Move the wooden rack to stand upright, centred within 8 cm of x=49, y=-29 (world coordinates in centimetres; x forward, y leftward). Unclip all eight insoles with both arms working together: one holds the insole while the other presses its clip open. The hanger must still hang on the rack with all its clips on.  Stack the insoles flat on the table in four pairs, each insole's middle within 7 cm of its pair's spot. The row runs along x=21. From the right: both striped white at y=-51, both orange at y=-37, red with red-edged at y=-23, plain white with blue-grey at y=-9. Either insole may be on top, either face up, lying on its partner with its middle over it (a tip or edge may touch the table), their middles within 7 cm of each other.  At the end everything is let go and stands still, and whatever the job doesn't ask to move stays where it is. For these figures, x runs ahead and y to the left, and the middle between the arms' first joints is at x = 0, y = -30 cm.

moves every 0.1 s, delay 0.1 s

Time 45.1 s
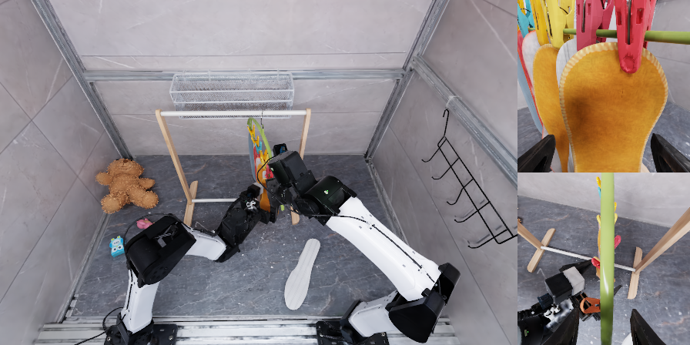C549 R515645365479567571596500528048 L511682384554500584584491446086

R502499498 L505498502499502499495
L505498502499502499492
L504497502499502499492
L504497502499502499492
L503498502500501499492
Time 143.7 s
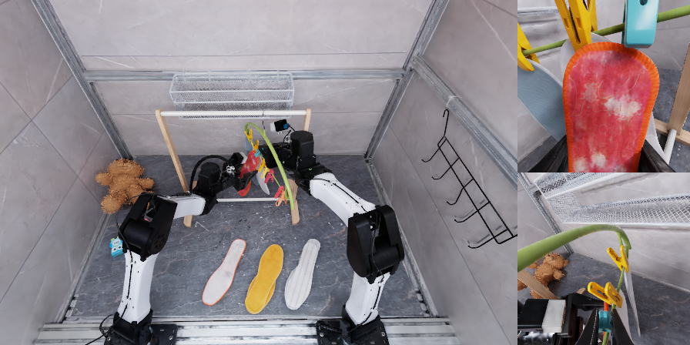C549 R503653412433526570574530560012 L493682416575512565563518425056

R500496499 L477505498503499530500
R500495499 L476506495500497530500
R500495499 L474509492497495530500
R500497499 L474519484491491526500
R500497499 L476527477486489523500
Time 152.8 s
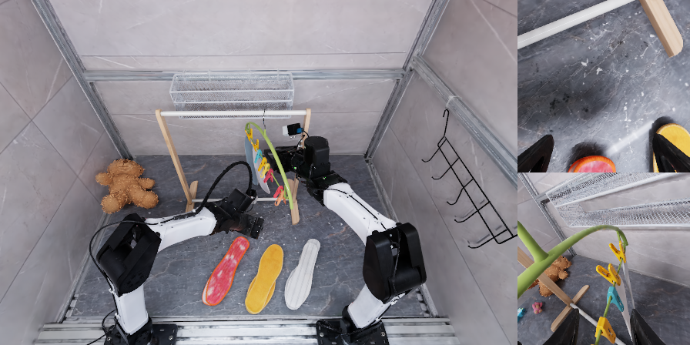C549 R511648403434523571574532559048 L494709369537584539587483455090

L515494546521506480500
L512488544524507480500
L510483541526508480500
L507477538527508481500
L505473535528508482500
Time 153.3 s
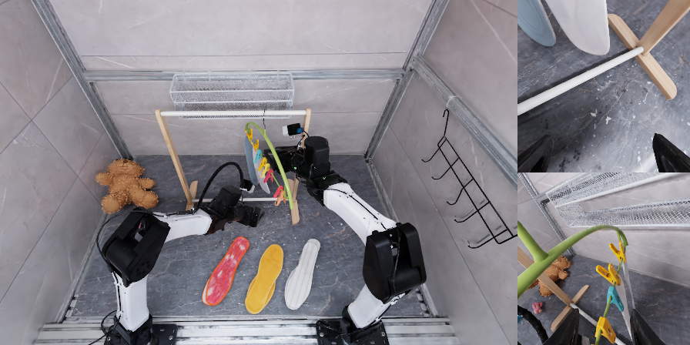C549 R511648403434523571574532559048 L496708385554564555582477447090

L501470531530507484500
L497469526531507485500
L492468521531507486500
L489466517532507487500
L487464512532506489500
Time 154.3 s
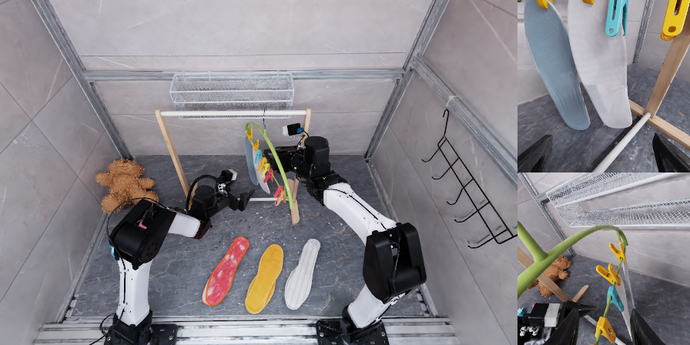C549 R511648403434523571574532559048 L488691401569510572572493431090

L500496494507503499500
L499501495505502499500
L499503495504502500500
L499504495503502500500
L499504496
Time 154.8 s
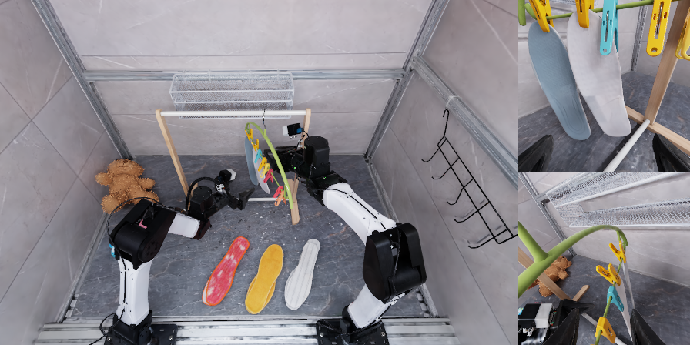C549 R511648403434523571574532559048 L488688400570505571571497430090

L499501498
L499498500
hold
hold
hold
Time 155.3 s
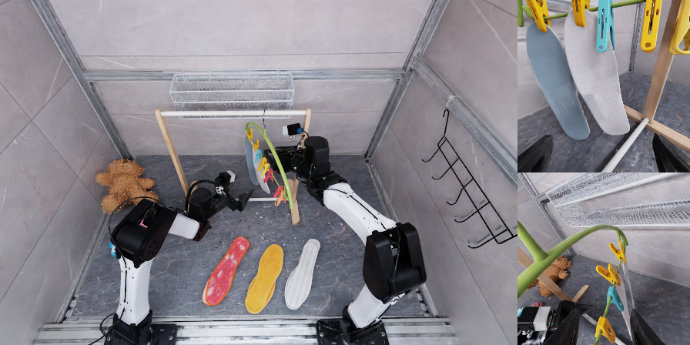C549 R511649403434523571574532559048 L488688400571503570570498429090

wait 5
R492506502502500501500 L505505504497501497500
R485511504505501502500 L510508509495502494500
R478508513504502502500 L518511516491505490500
R473502523503503502500 L525507521490507485500
R481493527502502502500 L530502523489508483500
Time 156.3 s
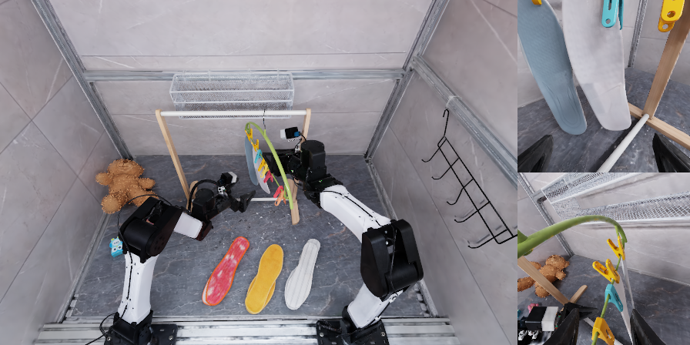C549 R509653405435523572575532557048 L490695403573505569569490428090

R493481527504502503500 L532503522488508482500
R500481517504501503500 L531500520490507485500
R499486509502500502500 L531498518492506488500
R499493505 L531495514494504492500
R498494504 L530494513496503495500
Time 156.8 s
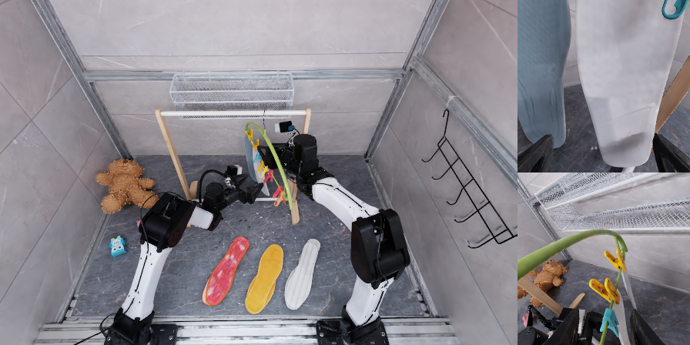C549 R506652411436521574576532557048 L499698413577500564561471426090

R497494504 L522496508497502498500
R497494504 L513498505497501499500
R498495503 L503502507497500500495
R498497501 L497504512497500499495
L498502511498500499492
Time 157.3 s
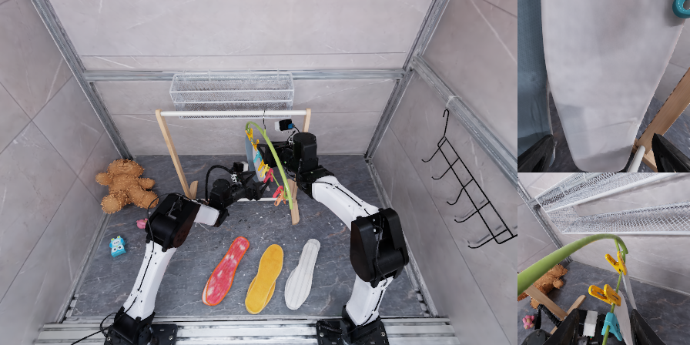C549 R506650412436521574576532557048 L504698415578499562559469425087

L500500508498501499492
L501498505499500499492
L503495504500501499492
L504495503500501499492
L504495503500501499492
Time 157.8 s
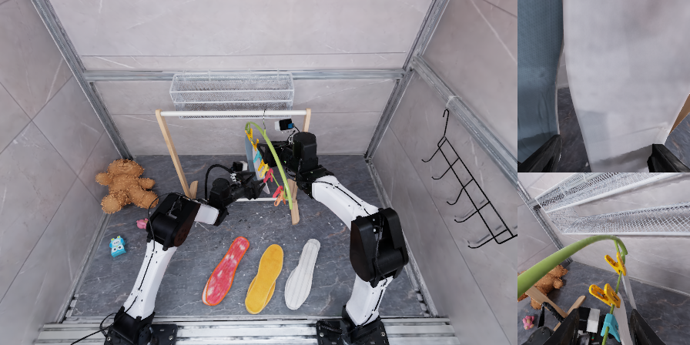C549 R505650412436520574576532557048 L503699417578500562559468426073

L503497502499500499492
L502499501499500500492
L501501500499500500492
L501500500500500500492
L501499500500500500492
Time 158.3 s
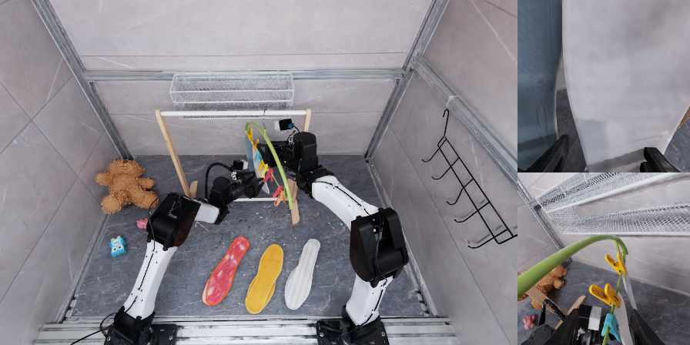C549 R505650412436520574576532557048 L504698418579500562558467426059

L501499499500500500492
L501500500500500500492
L500500500500500500492
L500499500500500500492
L500500500500500500492
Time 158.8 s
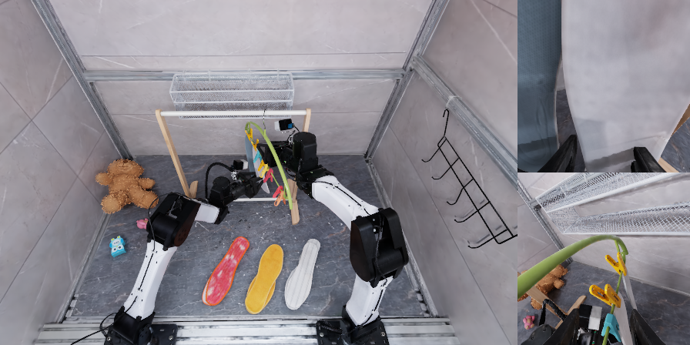C549 R505650412436520574576532557048 L504698418579500562558467426044

L500500500500500500492
L500500500500500500492
L500499500500500500492
L500499500500500500492
L500500500500500500492
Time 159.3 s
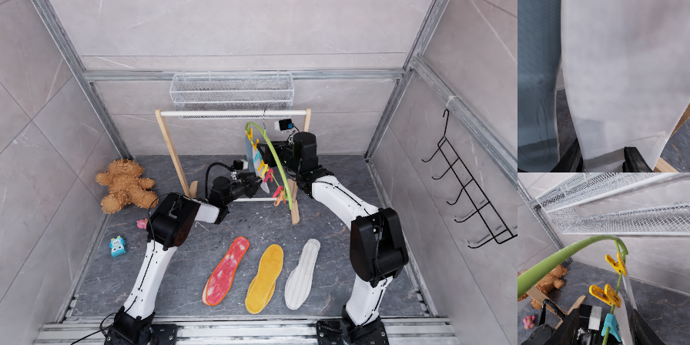C549 R505650412436520574576532557048 L504698418579500562558467426032

L500499500500500500495
L500500500500500500495
L500500500500500500506
hold
L494500500500500504500
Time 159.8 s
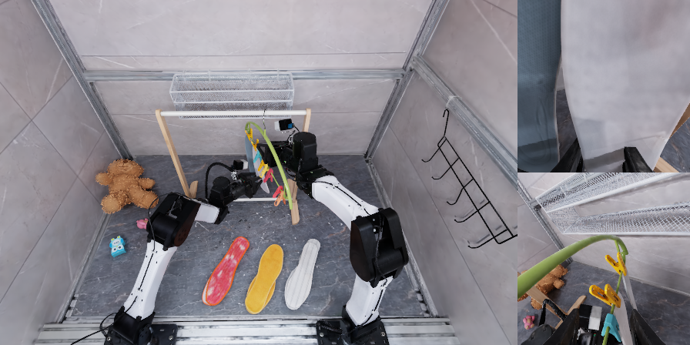C549 R505650412436520574576532557048 L504698418579500562558467426032

L489500500500500508500
L486499499500500512500
L482498499499500514500
L480498498498499513500
L482498497499500512500
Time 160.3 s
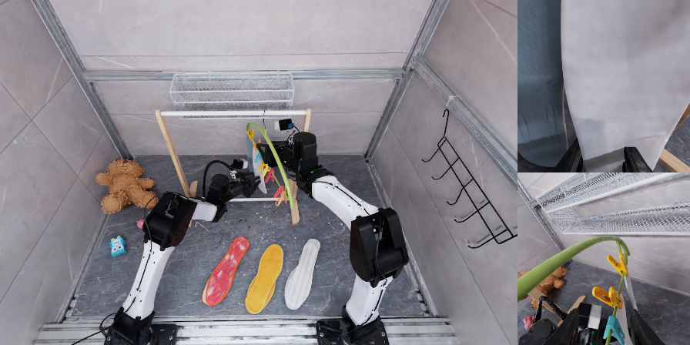C549 R505650412436520574576532557048 L501698418579506562561472425032

L487498496499500509500
L489498495499500509500
L488497495499500509500
L486496495499500510500
L487496496499500508500
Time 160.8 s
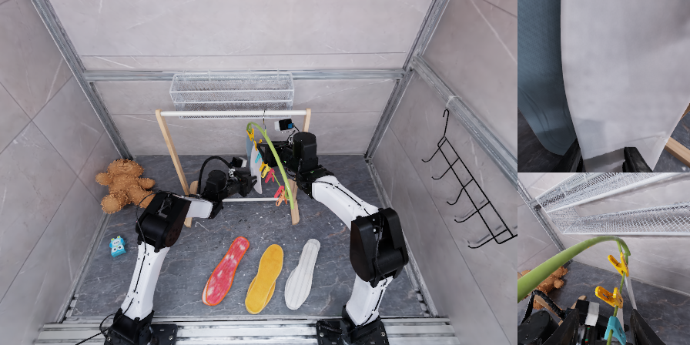C549 R505650412436520574576532557048 L498698418578514561563478425032

L489496496499500505500
L492497496500500503500
L494497495
L494497495
L494496495
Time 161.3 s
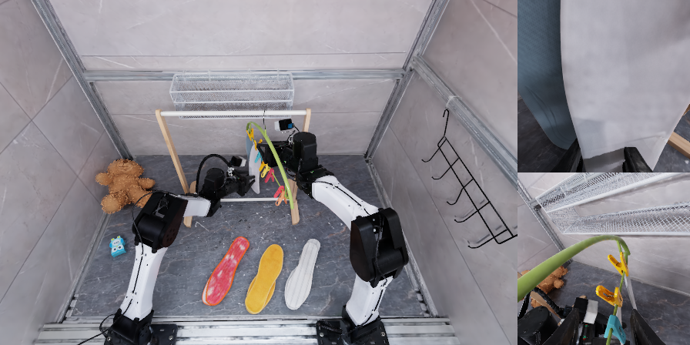C549 R505650412436520574576532557048 L496698418577518561564481425032

L495496497
L496496499
L498496500
L500496500
L501496500
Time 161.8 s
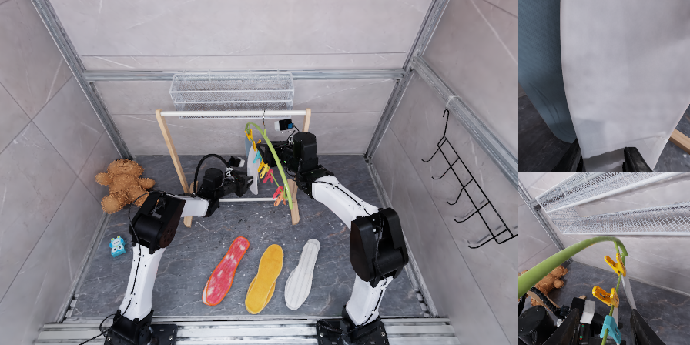C549 R505650412436520574576532557048 L495698417577520561564481426032

L501497500
L501497500
L501497500
L501497500
L501497500
L501497500
L501497500
L501497500
R497504504498501498500 L501497500
R493508508496503496500 L501497500
R489511514496503496500 L501497500
R488515514495503496500 L501497500
R490516509496502497500 L501497500
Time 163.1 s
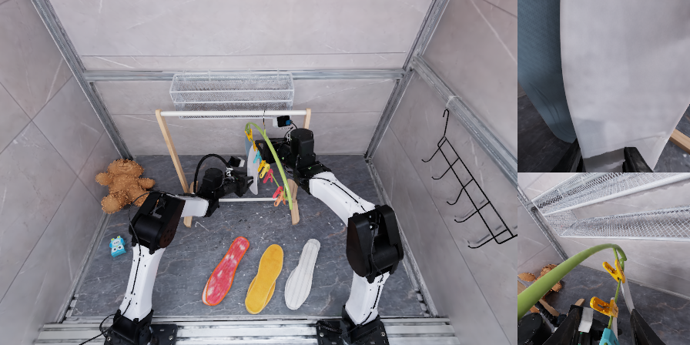C549 R503650415437521575576532556048 L495698417577520561564481426032

R493514507496502497500 L501497500
R494510506498501498500 L501497500
R493506507 L501497500
R493507505 L500498500
R495506503
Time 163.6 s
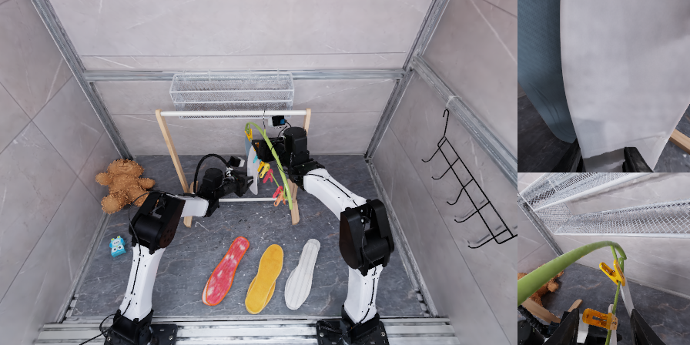C549 R501653419438524574577532555048 L495698417577520561564481426032

R496505501
R497503500499501498495
R498503499499501498495
R498504499498501498491
R498506498498501498491
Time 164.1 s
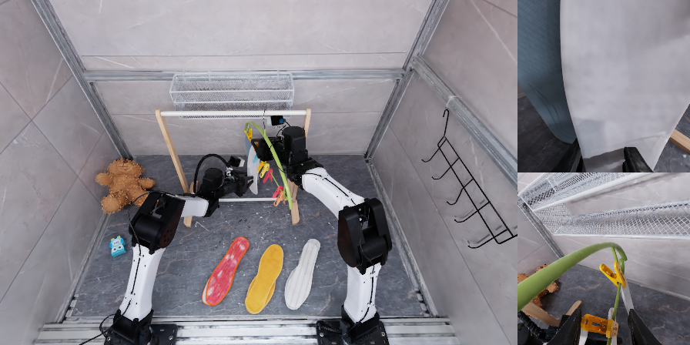C549 R500653420438523575577532555042 L495698417577519561564481426032

R498505499499500499491
R500505500499501499491
R501504500499501499492
R502504501
R502504501
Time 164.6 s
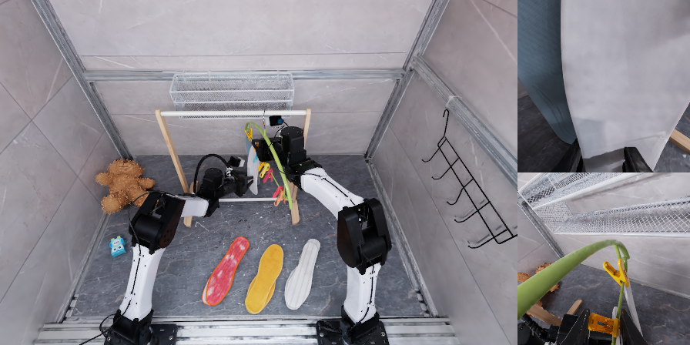C549 R499653419438524574578532554028 L495698417577519561564481426032

R502504500
R501504500
R501504500
R503503501499500499495
R505503503499500499506
R506502504499500500506
R506502503498499500506
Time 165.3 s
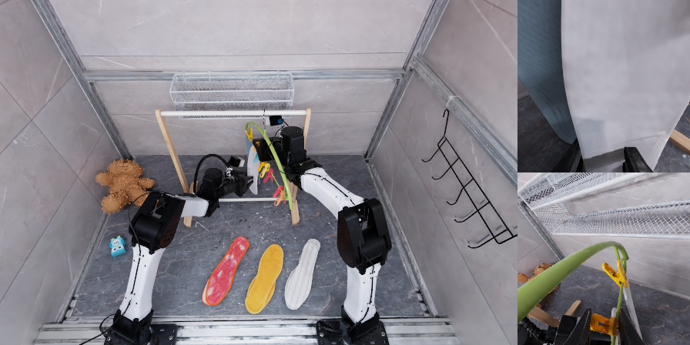C549 R499653420438524575578531554025 L495698417577519561564481426032

R505502503
R504503503499499500506
R503503502
R502503501499499500506
R502503501
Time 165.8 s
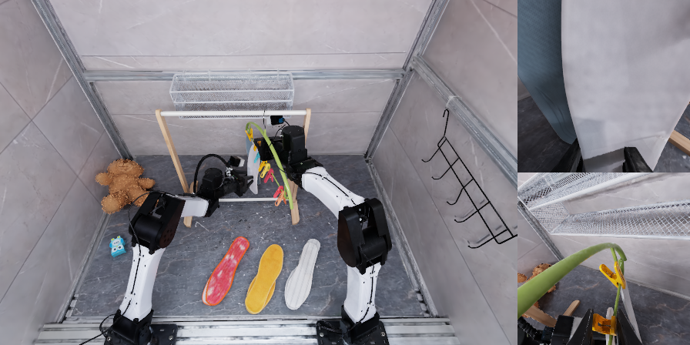C549 R500653420439525575579531553021 L495697417577518561564482425032

R502502501499499501506
R501502501 L500502500
R500502500499499500506
R499502500
R499501500499499500506
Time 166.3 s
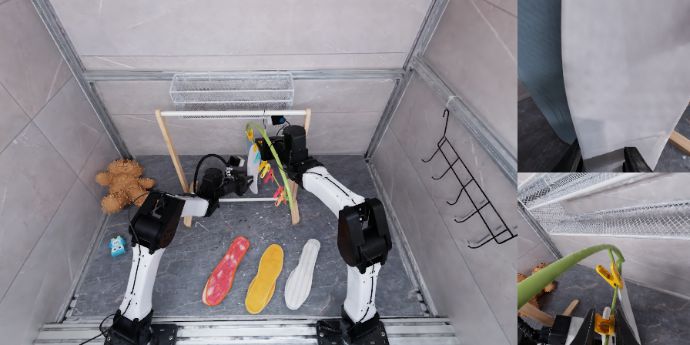C549 R501653421439525575579531553018 L495697417577518561564482425032

R499501499
R499501499499499500506
R498501498 L500502500
R498501498500499500506
R498500498
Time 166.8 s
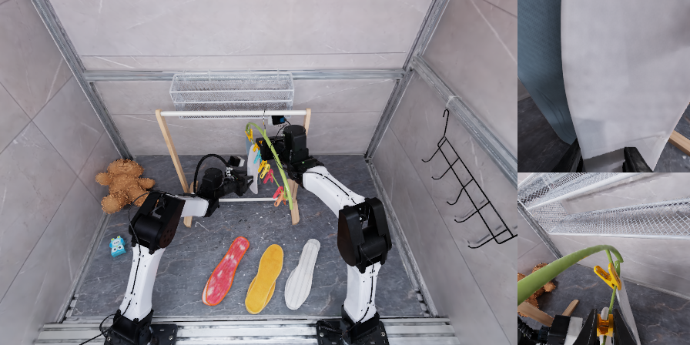C549 R501653421439525575579531553015 L495697417577518561564482425032

R498501499
R499501499500500500506
hold
hold
R500500500500500500506
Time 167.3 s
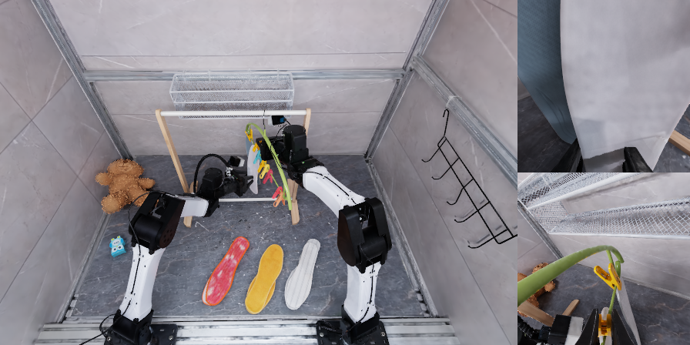C549 R501653421439525575578531554012 L495697417577519561564481425032

hold
hold
R500501500500500500506
hold
hold
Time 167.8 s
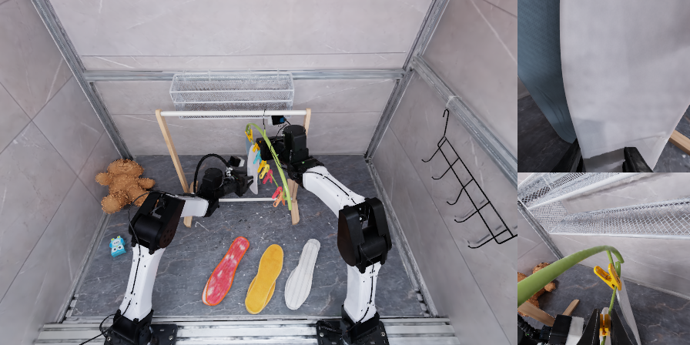C549 R501653421439525575578531554010 L495698417577519561564481426032

R500501500500500500506
hold
hold
hold
L494505502501500505500
L488511503502500509500
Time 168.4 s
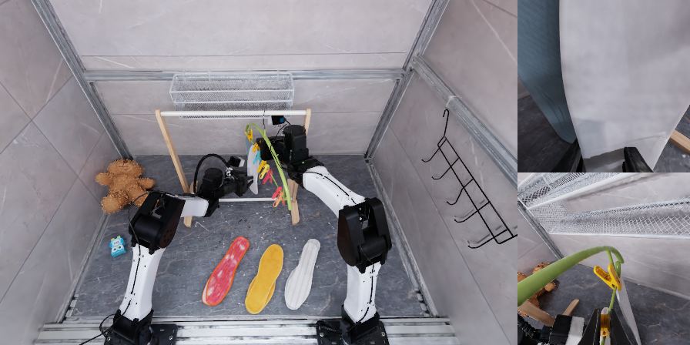C549 R501653421439525575578532554009 L495698417577519561564481426032

L478513503502501517500
L469512503503501523500
R501498500 L462505502503501526500
R501498500 L461499501503501528500
R501497500 L462497498502500529500
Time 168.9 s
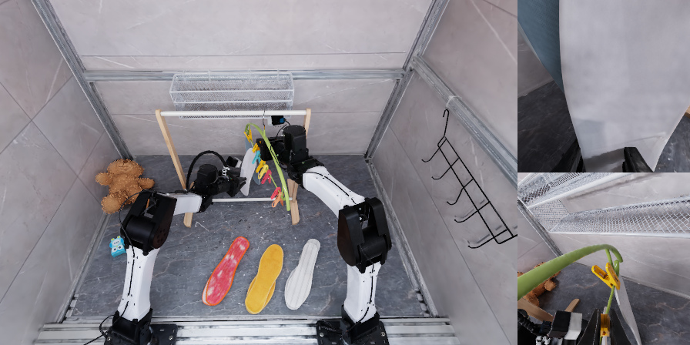C549 R501654421438526574578532554009 L486700418571534561566495425032

R500496500 L463497496501500530500
R500495500 L469499486496499530500
R501494500 L472501478492497529500
R501494500 L482505466487495524500
R501495500 L490508458483493519500
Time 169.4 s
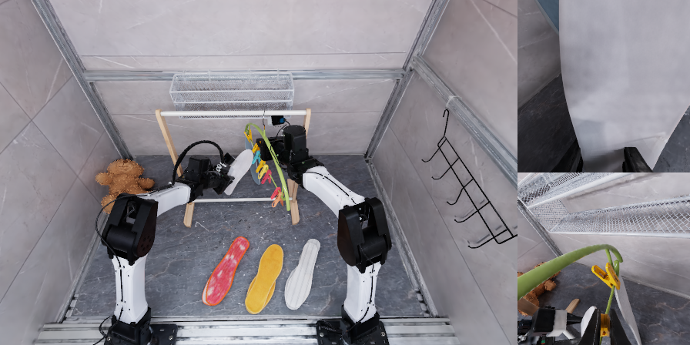C549 R501654421438526574578532554009 L473696414555556562566516427032

R500495500 L498511461484494514500
R500494500 L497516456482493512500
R501495500 L491521454481491511500
R501495500 L488521454481491510500
R501495500500501500539 L485520453482491510500
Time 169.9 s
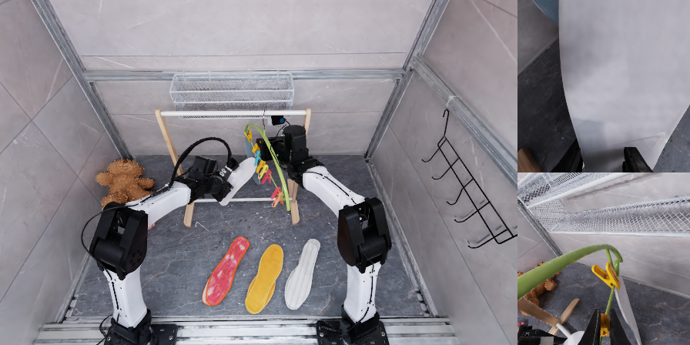C549 R501654421438526574578532554009 L473695400541573555569515429032

R500495500501500500539 L482519452482491509500
R501493501501501501520 L479521450482491509500
R500490502503500501500 L482519461486493507500
R500489502504500502500 L480519463487493507500
R500491502503500501500 L478519461487493507500
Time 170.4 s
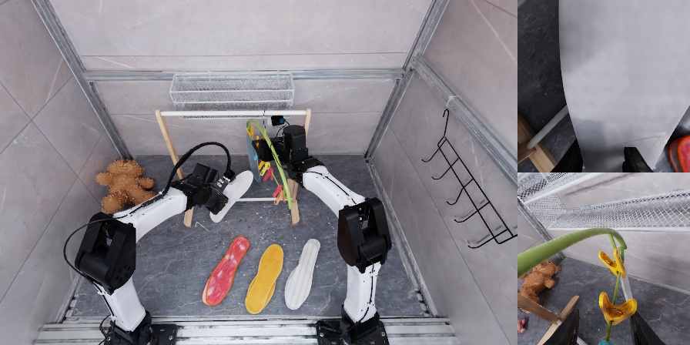C549 R501654420438528574578532553047 L468697385530584545574509433032

R500493501 L474520456486493507500
R499493501 L480516464489495506500
R501492501502500502500 L479516464489495506500
R502492501502500503500 L478517462488495506500
R503492501501500504500 L474520455486494507500
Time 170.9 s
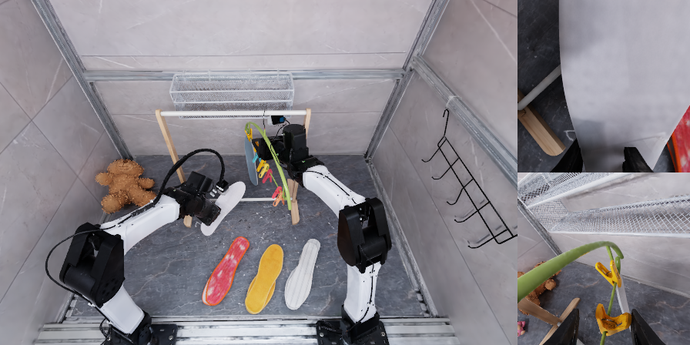C549 R501653421438526574578532554047 L461700372523590538578507437032

R503493500501499503500 L478517463488495506500
R504495497 L477516463489495506500
R505497495 L475518461488494506500
R505497492499499501500 L472520455486494507500
R504498492 L477517463488495506500
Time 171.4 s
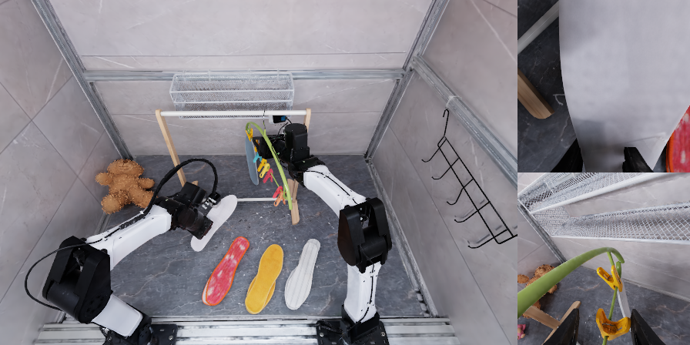C549 R502652421438524575578532554047 L454702359517594529581504441032

R506499489498499501500 L476516463488494507500
R507498486497498501500 L474517460487494507500
R509498484497498501500 L469518454486493508500
R507496486497498501500 L474516462487494507500
R505497485497498502500 L474516461487494507500
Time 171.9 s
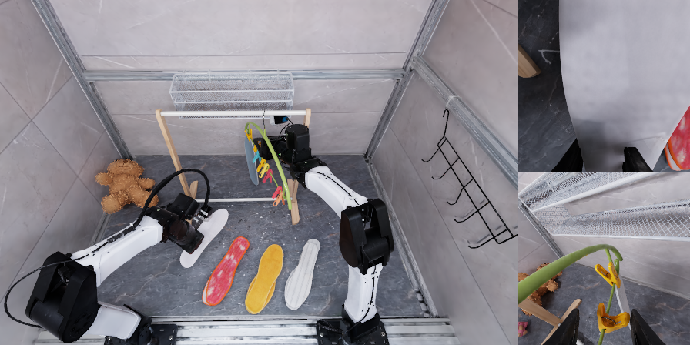C549 R503652420437524574577533555047 L447705346511597521583503445032

R503500485496498503500 L473516459486494507500
R503502485495498504500 L468518452485493508500
R503500487496498504500 L474515460487494507500
R502498489497498503500 L474516459486494507500
R503496491498499502500 L473518458486494508500
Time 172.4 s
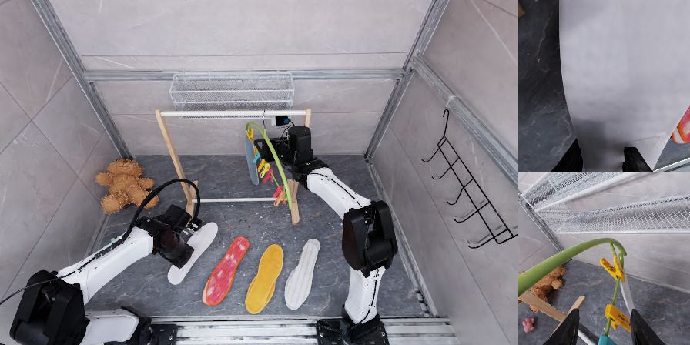C549 R503652418436525572576536554047 L439708335505599512587502450032

R503496492 L474517460486494507500
R504496492 L478521466488496507500
R504495492 L483524475489497506500
R503496493 L488530482491498505500
R502499495 L491531489493498504500
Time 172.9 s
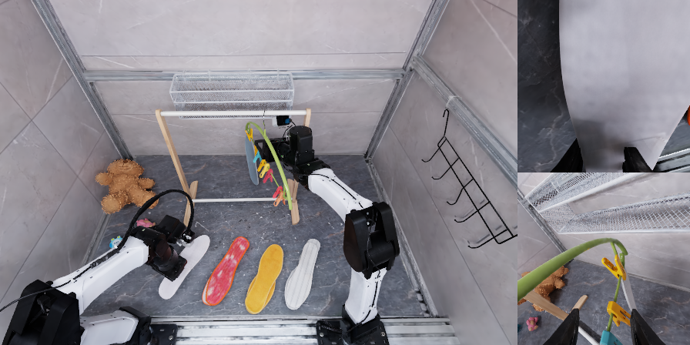C549 R504651416435524572575537555047 L433713325500600504589501454032

R500504498 L494524493495498503500
R500507499 L494516495496498502500
R500506500 L495510495496499502540
R500505500 L494509493495499503540
R500504501 L494509490494499503540
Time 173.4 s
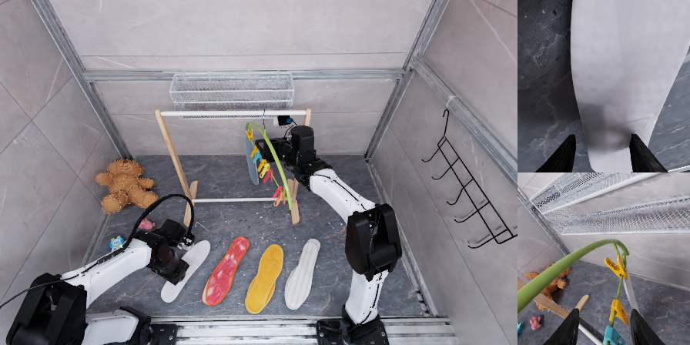C549 R504650415435525572575538555047 L433718326500600504589502455059

R500503501 L494509489494499503521
R500502501 L494508490494499503512
R500502501 L496505492496500502500
R500502501 L497502495497500501500
L498501496
